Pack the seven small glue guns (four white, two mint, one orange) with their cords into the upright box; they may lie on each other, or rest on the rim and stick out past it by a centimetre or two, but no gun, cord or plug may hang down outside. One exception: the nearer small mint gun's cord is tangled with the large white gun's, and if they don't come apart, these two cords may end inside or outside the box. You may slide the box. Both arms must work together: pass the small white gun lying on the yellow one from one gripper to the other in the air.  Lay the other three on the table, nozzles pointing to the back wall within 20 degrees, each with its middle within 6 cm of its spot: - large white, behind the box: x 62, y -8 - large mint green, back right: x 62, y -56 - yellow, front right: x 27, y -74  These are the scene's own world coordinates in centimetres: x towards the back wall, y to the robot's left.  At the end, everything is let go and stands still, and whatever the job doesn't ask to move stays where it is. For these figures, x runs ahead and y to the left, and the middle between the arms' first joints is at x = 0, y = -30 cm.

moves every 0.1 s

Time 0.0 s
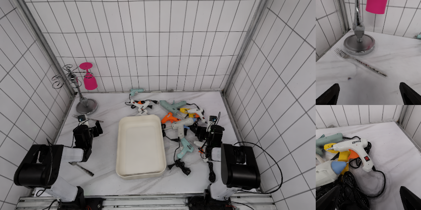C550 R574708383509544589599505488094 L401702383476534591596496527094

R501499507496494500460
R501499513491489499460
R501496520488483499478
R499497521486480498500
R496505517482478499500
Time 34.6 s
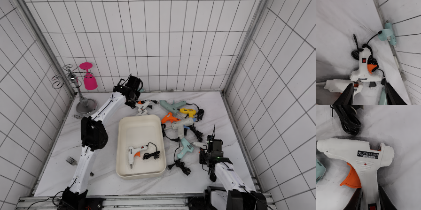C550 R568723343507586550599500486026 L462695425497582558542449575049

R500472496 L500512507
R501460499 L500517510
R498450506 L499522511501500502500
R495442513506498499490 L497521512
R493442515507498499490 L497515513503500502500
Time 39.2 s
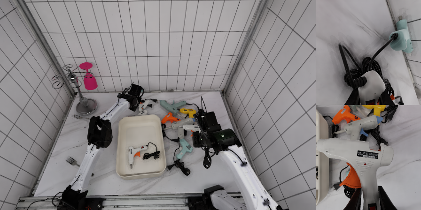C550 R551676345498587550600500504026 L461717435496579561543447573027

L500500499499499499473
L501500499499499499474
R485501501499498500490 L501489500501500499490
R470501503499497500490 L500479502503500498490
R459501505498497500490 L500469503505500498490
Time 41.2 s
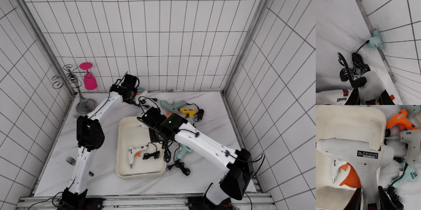C550 R501677350487590542597504522026 L459689430498574567542440568027

R465512506499498497490 L504449488508505498490
R475512504499499497490 L504455489507505498490
R486523504495501498490 L506452488507505498490
R493532505492502498490 L506452486507505497490
R492542506489502499490 L507451483507506497490
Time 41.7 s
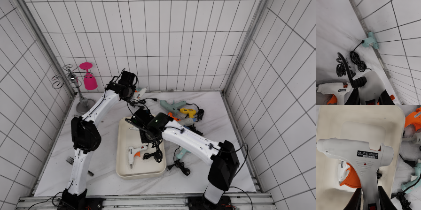C550 R491683351487592537597504525026 L458679426500572569543438566027

R494549511488502499490 L507447482507506497490
R498551515489502499490 L507444482508506497490
R502551516490501499490 L507445483508506497490
R503540510493500499490 L507453487507506497490
R502537514495499498490 L507451487508506497490
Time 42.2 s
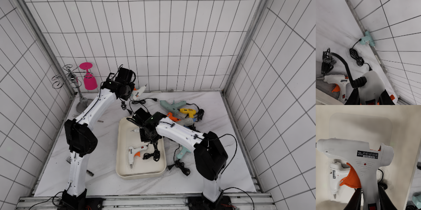C550 R489698358487595527597507522026 L458670421501571570544437563027

R501536519497499498490 L507447486508506496490
R502539525497499498490 L508442484509506496490
R503534521498499498490 L508444486509506496490
R501527519 L507446486509506496490
R499520516 L506453487508506496490
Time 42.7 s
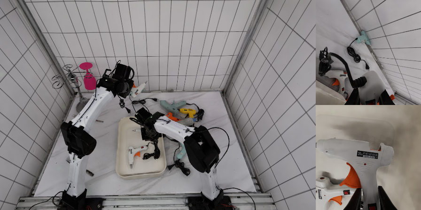C550 R489709366488596525597507521026 L459661417504570572546435561027

R499519516 L505457488508505496490
R501519515 L506459489508505496490
R502517512 L507459490508505496490
R502514509 L507460491508505496490
R502513507 L507461492508505496490
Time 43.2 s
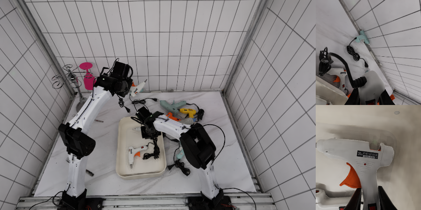C550 R489714371487596525597507522026 L459656415505569572546435560027

R502513506 L507463492508505497490
R503514506 L507464492508505497490
R503515506498499498490 L507464493508505496490
R503513505 L506465493508504496490
R503510504 L506465494508504496490
